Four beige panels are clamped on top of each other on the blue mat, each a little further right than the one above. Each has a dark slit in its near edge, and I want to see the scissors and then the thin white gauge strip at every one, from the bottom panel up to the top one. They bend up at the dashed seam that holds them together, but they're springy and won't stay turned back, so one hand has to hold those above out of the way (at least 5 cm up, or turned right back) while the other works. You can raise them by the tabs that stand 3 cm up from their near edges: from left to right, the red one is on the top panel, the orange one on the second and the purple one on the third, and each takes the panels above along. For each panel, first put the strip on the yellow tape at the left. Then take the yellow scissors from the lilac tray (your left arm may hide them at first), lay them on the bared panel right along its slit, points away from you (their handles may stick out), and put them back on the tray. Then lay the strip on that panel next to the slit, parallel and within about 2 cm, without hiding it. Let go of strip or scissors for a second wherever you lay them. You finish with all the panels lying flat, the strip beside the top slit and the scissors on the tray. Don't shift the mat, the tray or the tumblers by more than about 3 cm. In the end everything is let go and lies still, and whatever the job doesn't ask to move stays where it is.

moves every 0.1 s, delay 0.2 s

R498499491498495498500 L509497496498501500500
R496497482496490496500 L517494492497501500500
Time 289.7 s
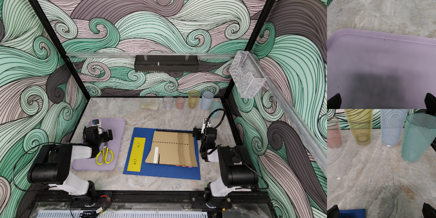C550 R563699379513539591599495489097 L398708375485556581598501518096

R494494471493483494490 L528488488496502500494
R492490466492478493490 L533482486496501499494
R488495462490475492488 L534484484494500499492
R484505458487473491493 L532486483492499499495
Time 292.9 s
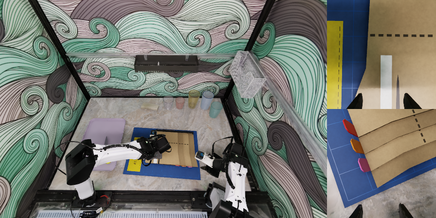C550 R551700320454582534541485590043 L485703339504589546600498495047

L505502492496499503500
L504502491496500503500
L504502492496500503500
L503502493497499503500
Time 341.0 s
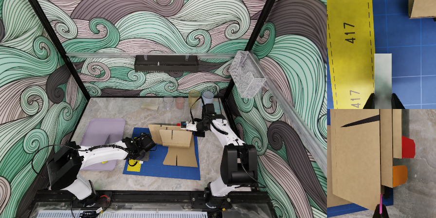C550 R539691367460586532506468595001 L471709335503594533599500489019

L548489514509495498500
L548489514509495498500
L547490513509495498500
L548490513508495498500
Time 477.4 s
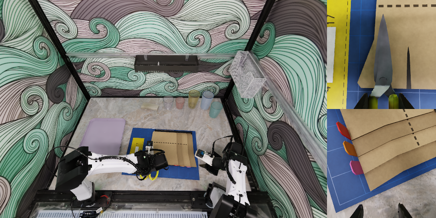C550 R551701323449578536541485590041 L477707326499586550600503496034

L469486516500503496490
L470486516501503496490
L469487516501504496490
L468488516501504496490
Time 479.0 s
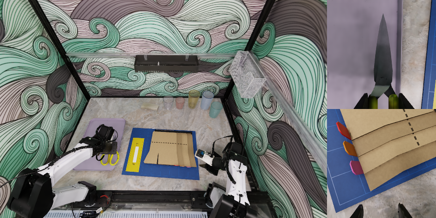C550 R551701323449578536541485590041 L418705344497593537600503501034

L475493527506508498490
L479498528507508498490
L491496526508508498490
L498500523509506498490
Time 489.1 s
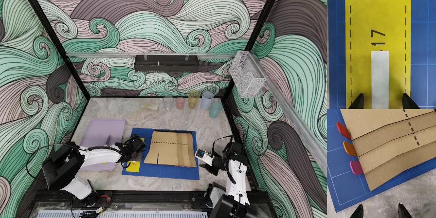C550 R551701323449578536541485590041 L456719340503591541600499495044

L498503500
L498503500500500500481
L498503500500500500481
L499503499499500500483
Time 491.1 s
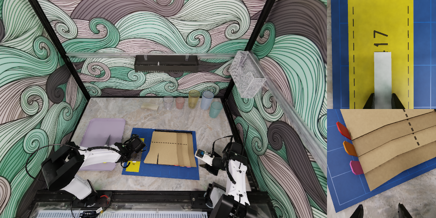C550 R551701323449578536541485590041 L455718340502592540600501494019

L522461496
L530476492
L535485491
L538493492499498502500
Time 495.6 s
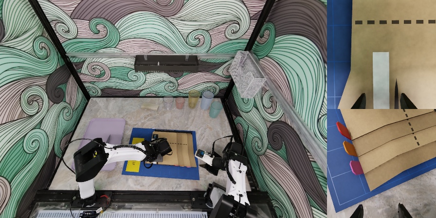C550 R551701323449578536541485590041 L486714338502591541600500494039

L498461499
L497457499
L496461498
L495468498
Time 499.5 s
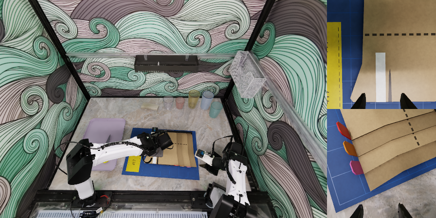C550 R551701323449578536541485590041 L486697338502591541600500494039

done
